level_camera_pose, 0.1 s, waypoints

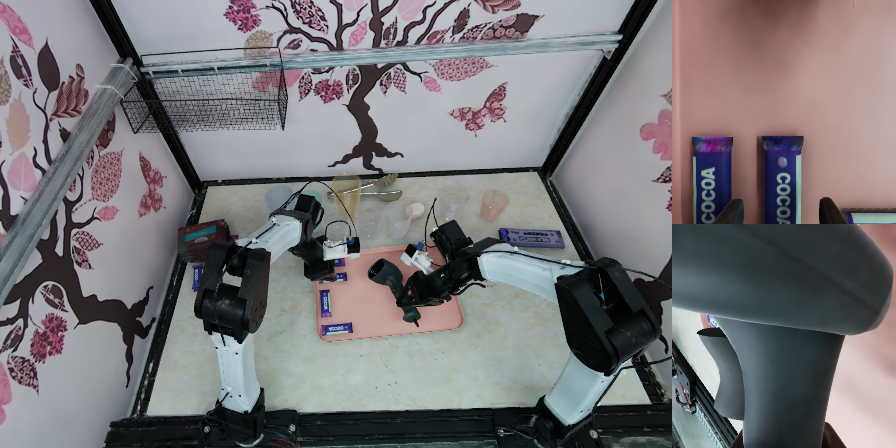R 125 812 380, -69 71 -12, 67 69 26, 34. L -54 837 486, 42 91 2, 8 -1 -100, 40. Camera 886, -4 79 61, 100 5 0
R531703345431571488567569526034 L486709371542591502508499400040

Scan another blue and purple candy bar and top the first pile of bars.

R531703345431571488568569525000 L486713371542591503509500400040
